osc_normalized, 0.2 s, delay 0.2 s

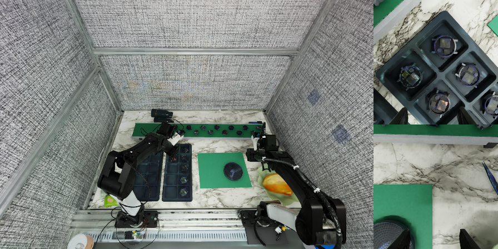R 297 -304 114, 55 0 -84, 0 -100 0, 52. L 343 141 82, 30 -28 -91, -69 -73 0, 51. Camera -131 69 885, 64 -1 -77, -1 -100 1

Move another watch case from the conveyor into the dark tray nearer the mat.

[0.000, 0.000, 0.000, 0.000, 0.000, 0.000, -0.12, 0.325, 0.101, 0.017, -0.001, 0.012, 0.137, -0.11]
